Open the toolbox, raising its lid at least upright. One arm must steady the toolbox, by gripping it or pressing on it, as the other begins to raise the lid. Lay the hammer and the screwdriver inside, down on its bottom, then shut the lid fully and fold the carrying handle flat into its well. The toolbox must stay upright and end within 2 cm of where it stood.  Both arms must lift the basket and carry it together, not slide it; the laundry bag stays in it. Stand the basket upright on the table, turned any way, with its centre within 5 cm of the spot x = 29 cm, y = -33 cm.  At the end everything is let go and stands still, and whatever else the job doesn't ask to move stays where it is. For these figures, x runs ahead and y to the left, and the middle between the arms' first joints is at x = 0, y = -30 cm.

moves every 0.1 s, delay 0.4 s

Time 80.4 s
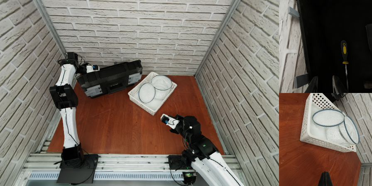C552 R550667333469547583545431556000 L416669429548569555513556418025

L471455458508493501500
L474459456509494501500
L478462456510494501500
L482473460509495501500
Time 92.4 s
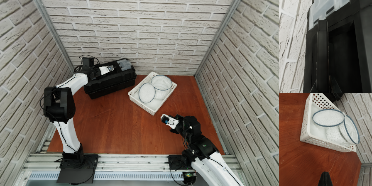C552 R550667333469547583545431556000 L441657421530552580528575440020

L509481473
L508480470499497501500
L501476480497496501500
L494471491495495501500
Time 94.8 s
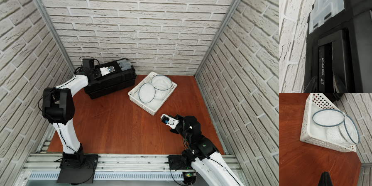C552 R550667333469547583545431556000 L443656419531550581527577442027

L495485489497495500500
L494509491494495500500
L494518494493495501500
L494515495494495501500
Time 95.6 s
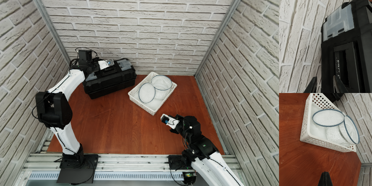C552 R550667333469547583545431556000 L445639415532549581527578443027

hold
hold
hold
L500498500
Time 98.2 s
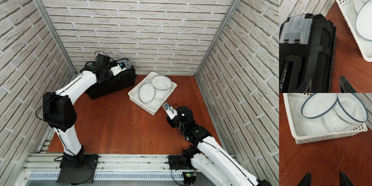C552 R552670342483561577577459549044 L468650398535571562554539425044

R503498521493523517500 L529548496474488487500
R504500520493524517500 L529547497474487487500
R504496515496518513500 L521534498481491490500
R503497514495518512500 L522534498481491490500
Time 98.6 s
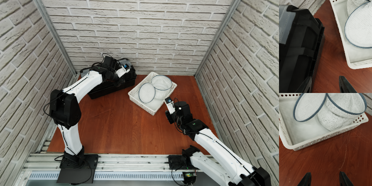C552 R553671346488566574588472538044 L475658396536577552563520425044

R503500514494519512500 L524536498480490490500
R503501512494516510500 L521530500483493492500
R504504512493517510500 L514526498487496495500
R504505512492519512500 L506517496491498498500
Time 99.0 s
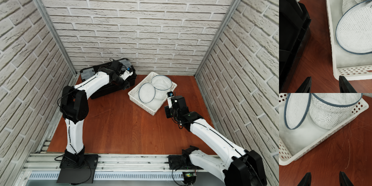C552 R553672352493571570597487522044 L482670395540583539572498431044

R503506516491521513500 L503509499495499499500
R502507516490523514500 L503508500496500499500
R501508515489523515500 L503508500497500500500
R501509515489523516500 L502509500
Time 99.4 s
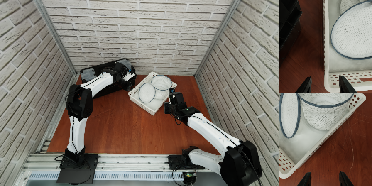C552 R552672356496573568600497509044 L487676395543584532576485437044

R500510514489523516500 L501510499
R499511513489523516500 L500507499
R498511511489522515500 L501502500
R499510509489520513500 L501498500
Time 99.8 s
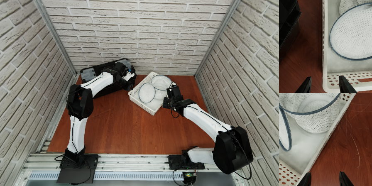C552 R552674363500579561598511486044 L488676395544584531577482438044

R500510506490517511500 L501497501
R501508501492512507500
R501508500493510506500
R501508501493509506500
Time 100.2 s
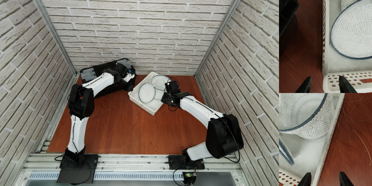C552 R552676369500584554590523464044 L488679395544585529577481439044

R500508504493510506500
R500508504493511506500
R500508502493509505500
R501506499494506504500
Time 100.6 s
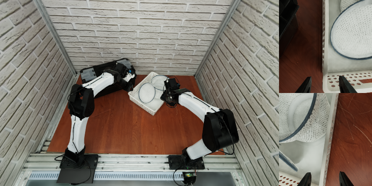C552 R551677371499587550583528452044 L488679395544585529577481439044

R502505497495504502500
R502505496496502501500
R502505496496501500500
R502504497496501500500
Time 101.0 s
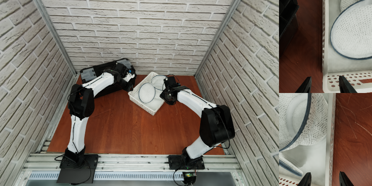C552 R551678373499588547577531444044 L488679395544585529577481439044

R502504497497501499500
R501503498
R500502498
hold
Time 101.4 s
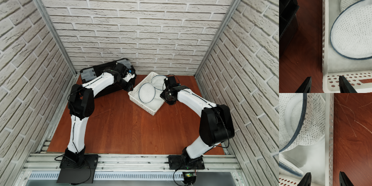C552 R551679373498589546575531442044 L488679395544585529577481439044

hold
hold
hold
hold
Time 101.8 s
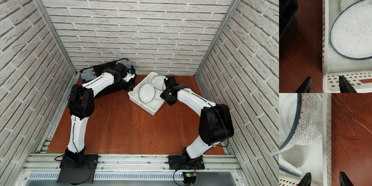C552 R551679373498590544574530440044 L488679395544585529577481439044

R501510506 L505509503
R502517510 L510516506
R501519511 L510518507
R500517512 L510523508
R500514511 L507522507
R501514510 L506519508
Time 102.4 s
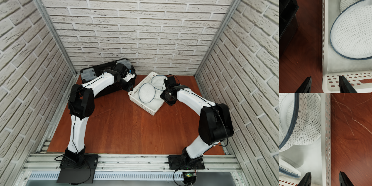C552 R551681373499590543575529440044 L489679395544585529577481438044

R501514508 L505515508
R501513506 L504514507
R501513505 L503513507
R501513504 L503514507
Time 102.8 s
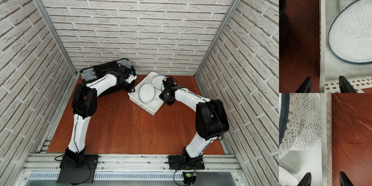C552 R551686375499591542574529440044 L492683396545585528576481438044

R501513503 L503515507
R501512502 L502515506
R501509501 L500513504
R501507500 L499510504
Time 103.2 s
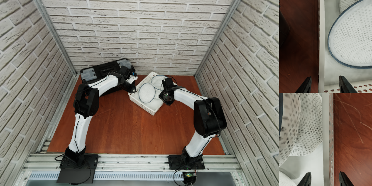C552 R551689378499590543574529439044 L494686397545585529576481437044

R501506499 L499508503
R501506499 L499508503
R501506498 L498508503
R501506498 L498508503
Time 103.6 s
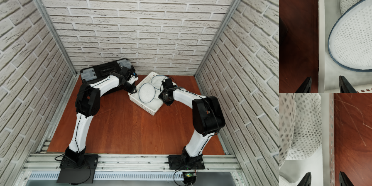C552 R551691379500590543574530439044 L495688398545585528576481437044

R501505498 L498507502
R500503500 L498505502
L499502501
hold
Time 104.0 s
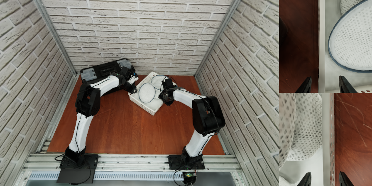C552 R551691379500590544574530439044 L495688399545584529576481438044

hold
hold
hold
R499500499500500500460 L500501499500500500460
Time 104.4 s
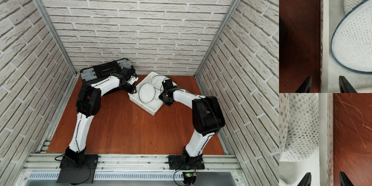C552 R551692379500590544575529440044 L495690399544585529577482439044

R500500499500500500460 L500500499500500500460
R500500499500500500476 L500501499500500500476
R498499500500500501492 L501500498499501499492
R497499500500500501492 L501500498499501499492
